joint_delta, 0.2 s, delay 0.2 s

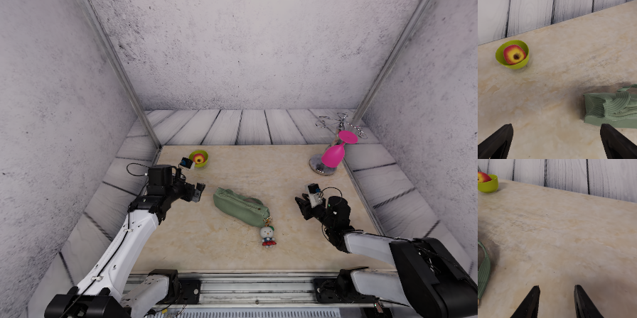R joints 8 77 13 39 -17 -7, 326 -213 97, 82 39 -41, 43 -90 -1, 34. L joints -1 65 48 -24 16 14, 338 247 207, 72 -31 -62, -39 -92 0, 86. Camera -60 59 803, 66 0 -75, -1 -100 -1

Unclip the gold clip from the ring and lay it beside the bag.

R525483464544365459491 L446483528415570577500
